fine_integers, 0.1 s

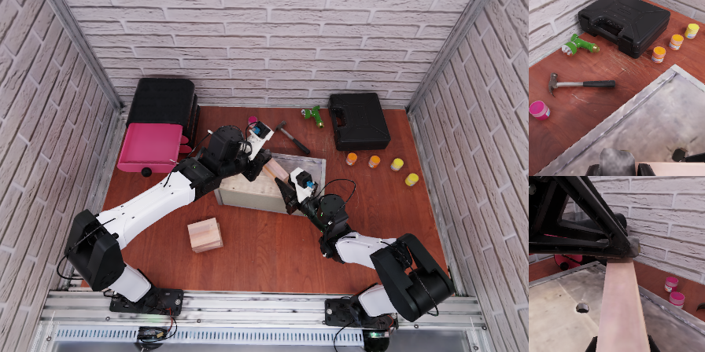R 326 -63 182, 72 70 -2, 70 -72 0, 20. L 372 -8 233, 60 -60 -53, -71 -70 0, 22. Camera -94 -28 961, 48 2 -88, 6 -100 1
32556,-6271,18217,-17873,-7237,-17503,2047,37167,-785,23259,22771,-9537,12570,2205

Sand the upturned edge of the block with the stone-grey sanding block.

32462,-6185,17626,-18048,-7406,-17259,532,36702,-1490,21898,22778,-9690,12401,544
